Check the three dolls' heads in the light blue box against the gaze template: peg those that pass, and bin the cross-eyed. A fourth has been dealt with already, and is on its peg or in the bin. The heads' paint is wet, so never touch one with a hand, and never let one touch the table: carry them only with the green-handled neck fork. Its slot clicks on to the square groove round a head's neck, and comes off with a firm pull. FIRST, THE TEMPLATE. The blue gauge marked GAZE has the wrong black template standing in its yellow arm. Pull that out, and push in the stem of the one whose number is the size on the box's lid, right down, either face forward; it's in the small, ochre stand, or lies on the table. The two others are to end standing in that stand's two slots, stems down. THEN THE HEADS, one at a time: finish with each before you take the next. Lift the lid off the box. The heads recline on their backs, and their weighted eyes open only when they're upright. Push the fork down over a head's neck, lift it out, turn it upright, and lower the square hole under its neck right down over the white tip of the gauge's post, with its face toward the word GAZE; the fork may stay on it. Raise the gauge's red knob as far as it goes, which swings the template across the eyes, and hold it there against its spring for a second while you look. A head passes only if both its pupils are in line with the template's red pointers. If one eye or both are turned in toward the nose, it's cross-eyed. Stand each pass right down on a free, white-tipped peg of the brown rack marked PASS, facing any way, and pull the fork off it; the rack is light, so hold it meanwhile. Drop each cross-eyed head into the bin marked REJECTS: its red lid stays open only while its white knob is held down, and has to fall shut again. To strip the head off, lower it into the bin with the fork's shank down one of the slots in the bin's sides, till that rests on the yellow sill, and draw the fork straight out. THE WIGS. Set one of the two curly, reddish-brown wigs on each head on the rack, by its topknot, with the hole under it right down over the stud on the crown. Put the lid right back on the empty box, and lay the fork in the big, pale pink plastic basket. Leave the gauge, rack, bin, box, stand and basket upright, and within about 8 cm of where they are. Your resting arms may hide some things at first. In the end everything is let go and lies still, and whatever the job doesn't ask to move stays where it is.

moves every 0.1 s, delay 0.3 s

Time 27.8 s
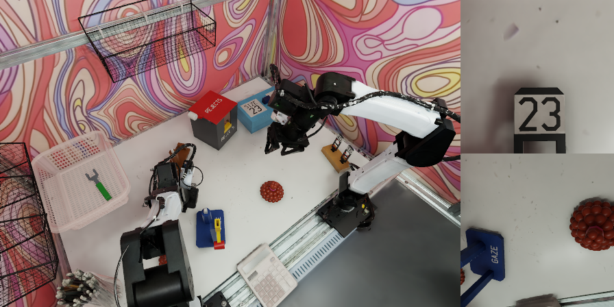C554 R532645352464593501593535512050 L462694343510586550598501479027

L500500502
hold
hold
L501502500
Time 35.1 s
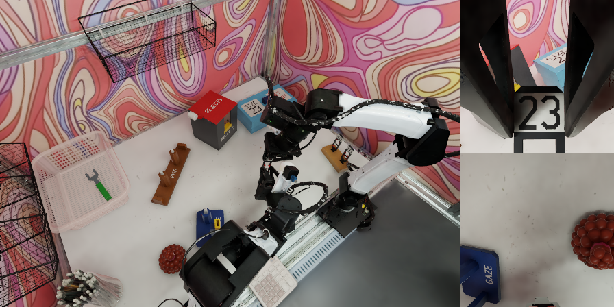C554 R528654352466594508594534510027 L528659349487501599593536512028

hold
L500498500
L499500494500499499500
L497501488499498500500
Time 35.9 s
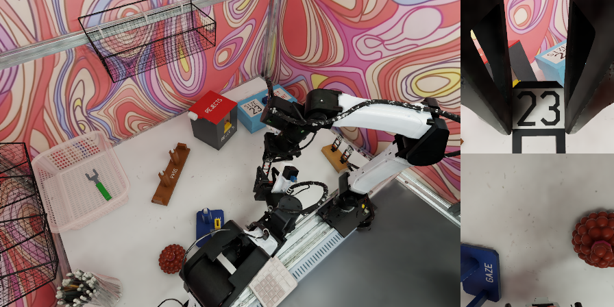C554 R528654352466594507594534510027 L527661347485504599592537512047

R500487503508488500490 L437493484486500496506
R493480497513482503490 L431497490485500494506
R483479478518473506490 L432503495484501493505
R476481462521466507490 L435508497484502492500
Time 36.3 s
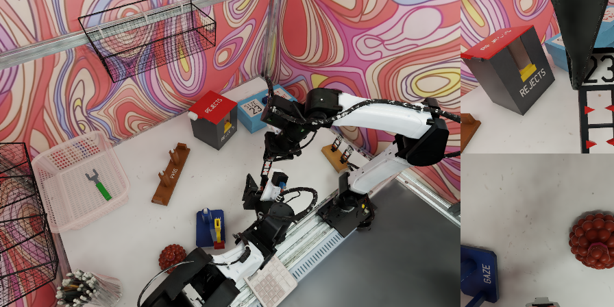C554 R529654352466594507594533511027 L516656339485511598593536510049

R472480452523461508490 L436510500485502491500
R469477451523460509490 L438508503487502489500
R466473454523459509490 L438503507489500488500
R463472456523458508490 L437497510492499487500
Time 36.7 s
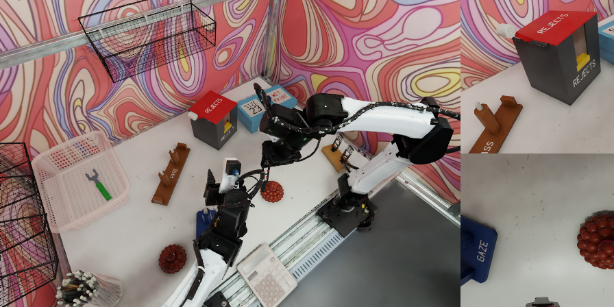C554 R525651342462592508586531541027 L488649339477520595595527517054

R462470458523457507490 L435499511493497488500
R462468459522456507490 L433506513491495488500
R462465462522456507490 L433516513489494488505
R463464464522457506490 L431519513489493487505
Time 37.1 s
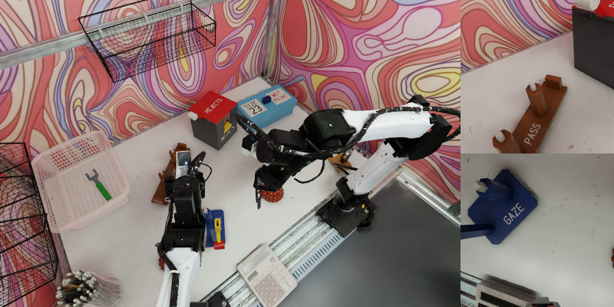C554 R517646324454589505557524579027 L460648341469532590595518526054

R461464467520461507490 L431523513489491487500
R459466470517466509490 L431526513488490487500
R467479479511477508490 L434531513488490487500
R476491485506485507490 L435535512487489486500
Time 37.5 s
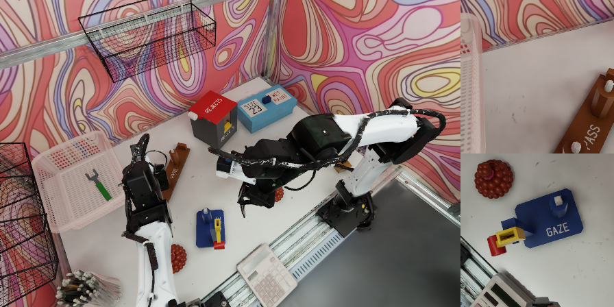C554 R504636311447585499517512598027 L432652344461546580592511539058

R489501491503493503490 L438541512487488486500
R494503494501497502490 L440545513486488485500
R495502495500498502490 L444548513487489486505
R496502495500498502490 L445550513487489486505
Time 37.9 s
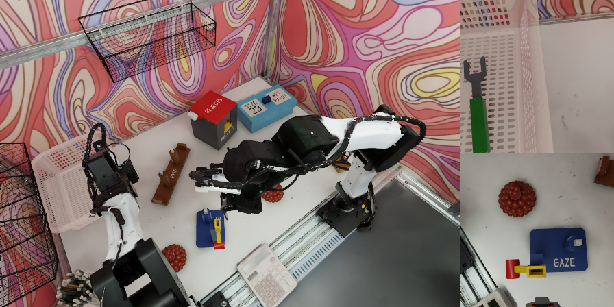C554 R495631305443582496496502600027 L406662349456561566585505552058

R495499495500498503490 L452549513489490489500
R495497494500498503490 L457547515491491491500
R495496494500498504490 L467540514493494493500
R495496495500498504490 L473533515495496496500
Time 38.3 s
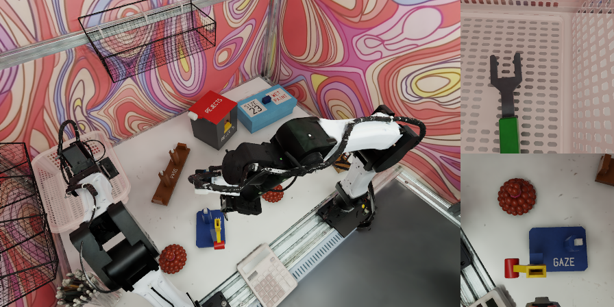C554 R495632305444583496495501600027 L384675355457573553578501562063

R495497496500498503490 L482523511497497498500
R497497498 L488517508499499500500
R498497499 L494512503
R499498499 L497509501
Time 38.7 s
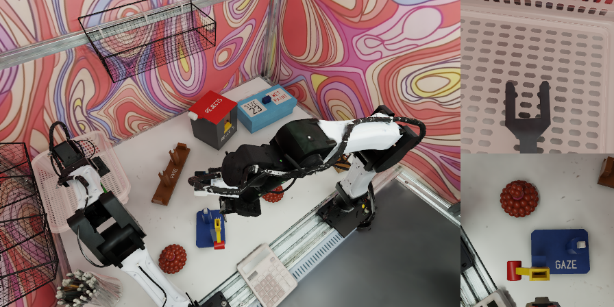C554 R494632304443582495494501600027 L372686361458578547574500567063

R500498500 L497507501
L498507501
L498507502
L498507501
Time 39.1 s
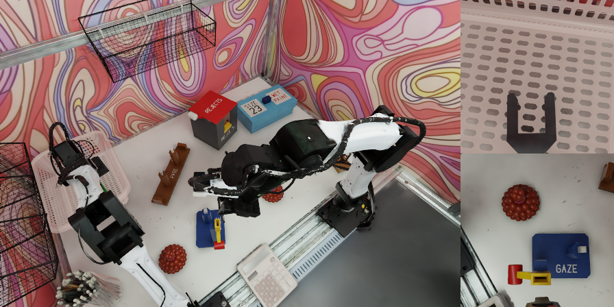C554 R493632304442581495493501600027 L370687362458578546574500567063

L498506501
L499504501
L498501501
L498499501
L498498501
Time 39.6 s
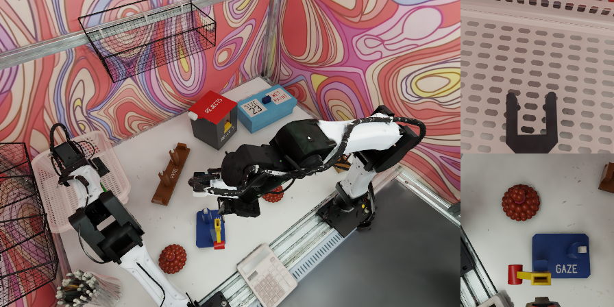C554 R493632304442581495493501600027 L370689362459579546574500567063

L499499501
hold
hold
hold
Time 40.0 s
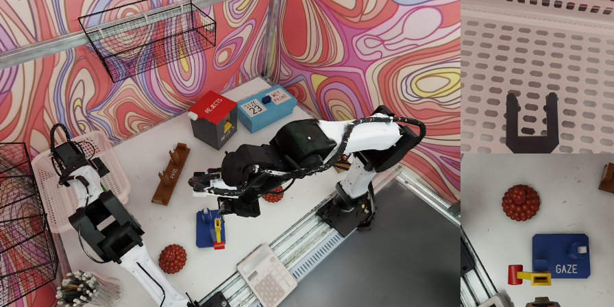C554 R493632304442581495493501600027 L370689362458578546574500568063

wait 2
R497500500500501502490
R492498499499502505490
R490501499500503507490
R488504499500504508490
R493506500500503506490
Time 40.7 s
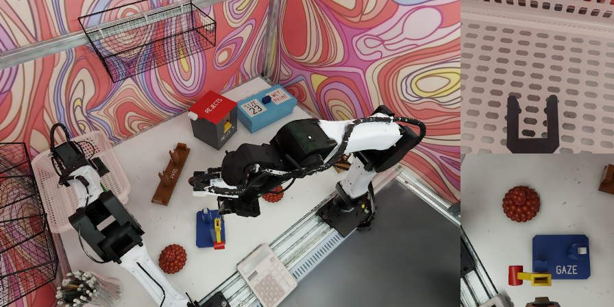C554 R493631303441581495493501600027 L370689363458578546574500568063

R497502500500503505490
R499496501499502505490
R500495501499502504490
R500496501499502503490
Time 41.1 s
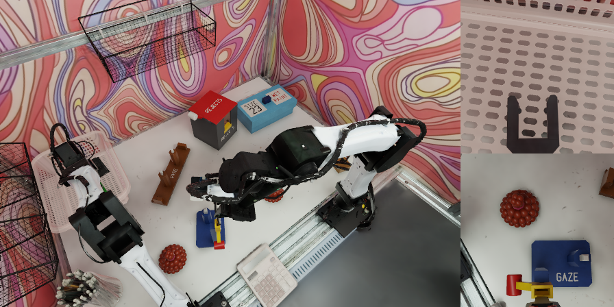C554 R491635303439579496493500600027 L370689363458578546574500568063

R500496501499502503490
R500496501499502503490
R500496501499502503490
R500496501500502503490
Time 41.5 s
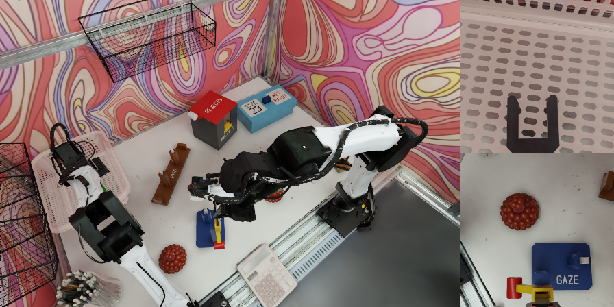C554 R491635303438579496494500600027 L370689363458578546574500568063

R500497501
hold
hold
hold
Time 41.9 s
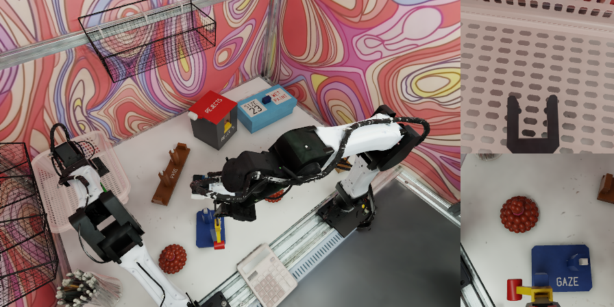C554 R491633303436577497495500600027 L370689363458578546574500568063

hold
hold
R500503500
R500504499500500498490
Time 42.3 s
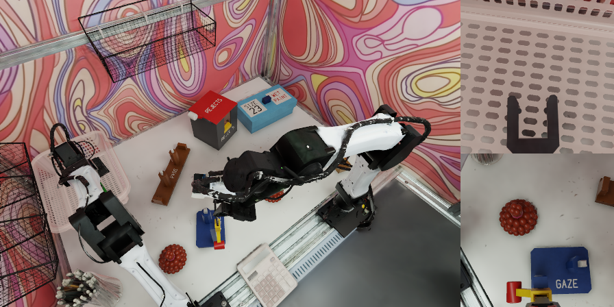C554 R491633303436576497496500600027 L370689363458578546574500568063

R500506499
R500508499500500497490
R500512499501500496490
R499515499501500495490
R498516498501499495490
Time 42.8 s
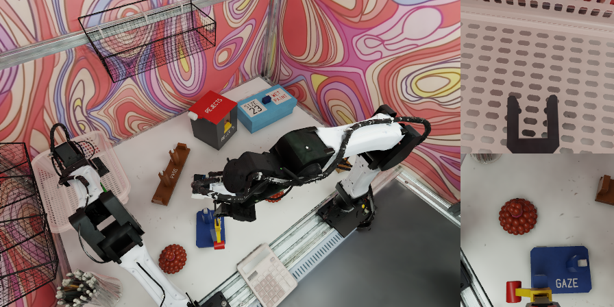C554 R491634303436577497496500600027 L370689363458578546574500568063

R498517498501499495490
R498517498502499495490
R498516498501499495490
R497514498501499496490
R497514498501499496490
R497514498501499496490
R498513498501499496490
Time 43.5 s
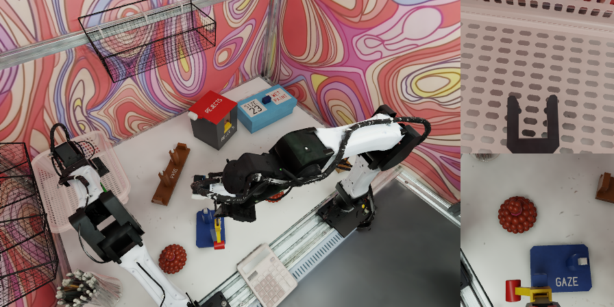C554 R491635303436577497496500600027 L370689363458578546574500568063

R499512499501499496490
R501507499501500497490
R503501500
R503498500
R503498500
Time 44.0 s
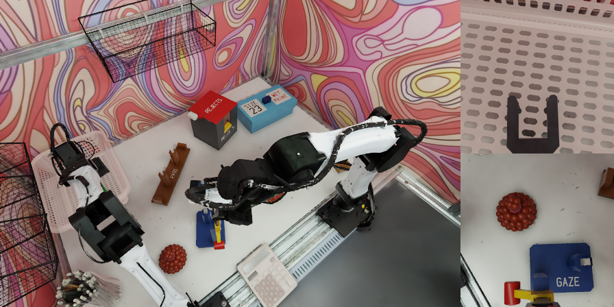C554 R489638303439579498496499600027 L370689363458578546574500568063

R503498500
R502498500
R502498500
R502498500
R502498500
R502499500
R502500500
R502501500
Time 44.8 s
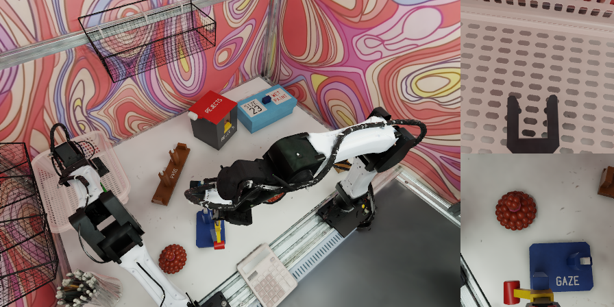C554 R489638303439579498496499600027 L370689363458578546574500568063

R502501500
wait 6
R497499499498499503490 L497503502
R493497497497499507490 L495507503
R495501498497499508490 L490514506
R497502499496499510490 L486518510
R501501500497499508490 L484515511
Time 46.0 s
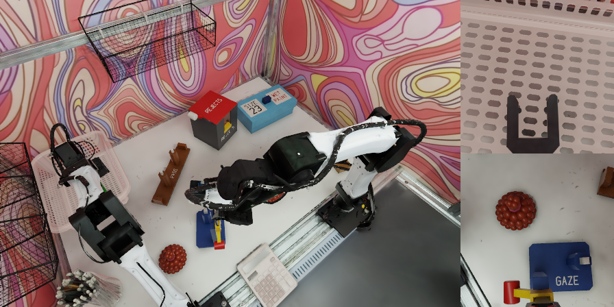C554 R490638303439579499496499600027 L370690362458578546574500568063

R503506501498499505490 L485511510
R502508501499499501490 L487503508
R503510501500499498490 L489498507
R501509500500499497490 L492498504
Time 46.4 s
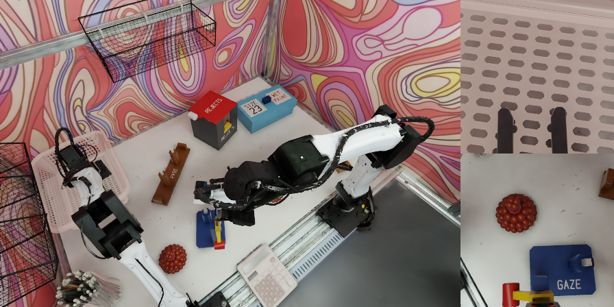C554 R491640303435576497496500600027 L367698365459580545574500567063

R499508500 L495498502
R499508500500499497520 L497498500
R499508500500499497520 L497498499
R499508500500499498518 L497498499
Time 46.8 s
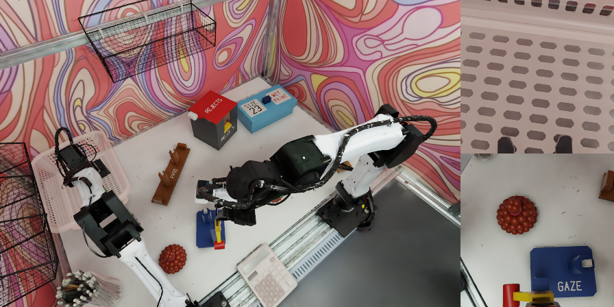C554 R491640303434575497496501600027 L365699367458578546574500568063

R493501500 L497498499
R490497499499500504500 L498498500
R490497499499500504500
R490497499499500504500
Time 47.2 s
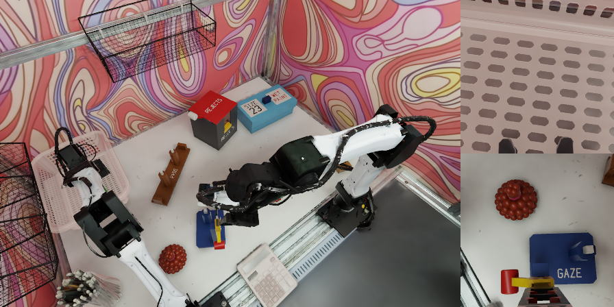C554 R493643303439579497495500600046 L365698367457578546574500568063

R491496499499500504500
R494496499499500503500
R497498500
R506497502501500499500
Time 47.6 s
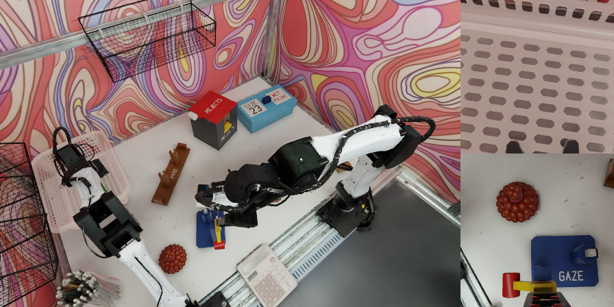C554 R492643303438578496495501600046 L364698367457578545573500568063

R514495504502501496500
R521486509501501496500
R527477514500502498500
R530476531499505501500
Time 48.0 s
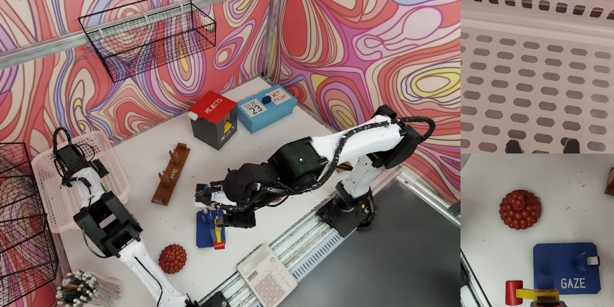C554 R491643302437577496494501600046 L364698366458578545573500568063

R534477546498507503500
R536491564498510502505
R536506570499510500505
R532516570499510498500
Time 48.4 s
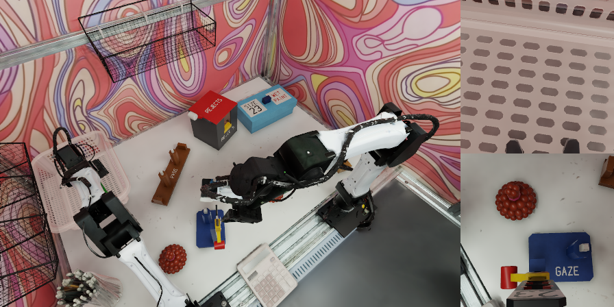C554 R496639307438578497496501600046 L364698366458578545573500568063

R529518568499509499500
R526516567499509500500
R526514567500510501500
R525512568500510501505
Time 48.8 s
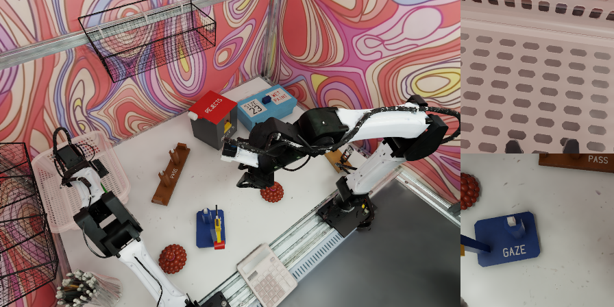C554 R506642332439579506512502599050 L364698367458578545573500568063

R524512568500511501505
R525513569500512500500
R525513569500512500500
R524515570500513500500
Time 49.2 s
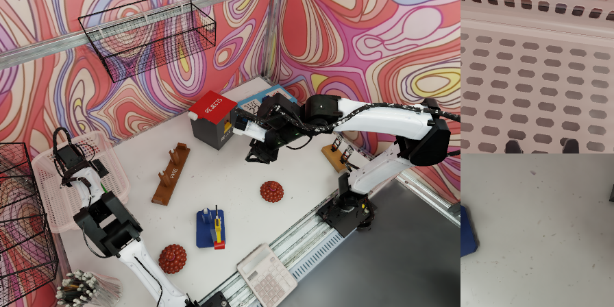C554 R514649358443580516529502596053 L364698367458578545573500568063

R523518571499514498500
R524521570498515497500
R524519570498516497500
R523511572499516499505
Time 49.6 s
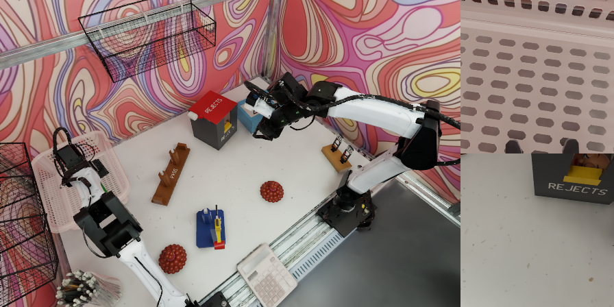C554 R523653384448581527548502588055 L364698367458578545573500568063

R522505574500517500505
R521504573500517500505
R521506569500517499500
R517506562500516499500
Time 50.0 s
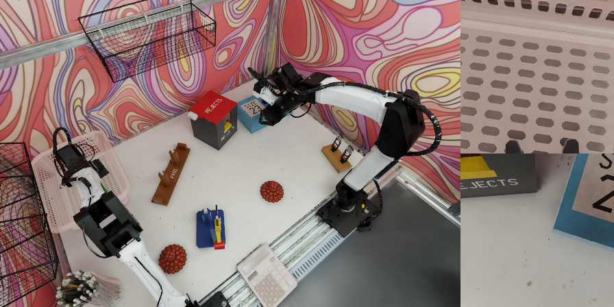C554 R533663408460585534566501576058 L364698367458578545573500568063

R516506556500515499500
R512504546500512499500
R509504538500510500500
R506503524500507500500
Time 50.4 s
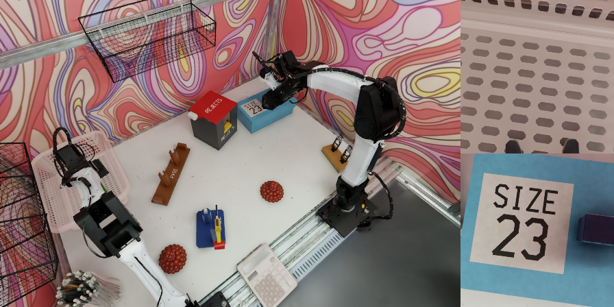C554 R539668434468586540579501562061 L364698367458578545573500568063

R503502514499505500500
R502499506499504500500
R502496504500503500500
R503496501500503500500
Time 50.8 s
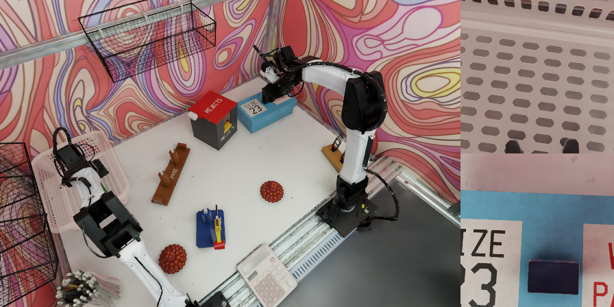C554 R540671443471586541582501557061 L364698367458578545573500568063

R503497501499503500500
R503497501499503500500
R503496501500503500500
R503497501
R503499500
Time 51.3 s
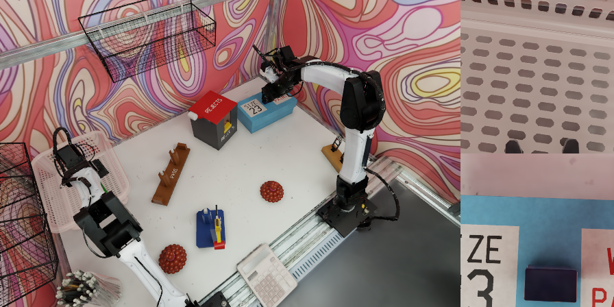C554 R540670444470586542582501557061 L364698367458578545573500568063

R502499499
R502500499
R501500498
hold
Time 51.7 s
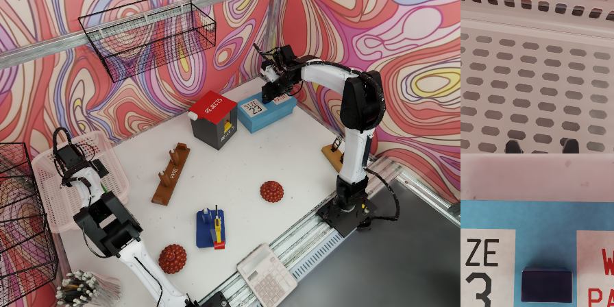C554 R540670444471586543583501555061 L364698367458578545573500568063

hold
hold
hold
hold
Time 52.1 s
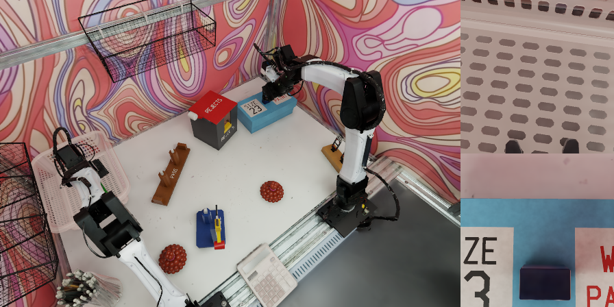C554 R541670444472586542584501555061 L364698367458578545573500568063

R497502504501500501500 L499500500
R495504509503500501500 L499501500
R493512513503500502500
R491520517503500502500 L499502500
R491526516501500501500 L499503500500500500460
R492528513 L499502500500500500460
R494523509499500500500 L499503500500500500460
R496517506 L499502500500500500463
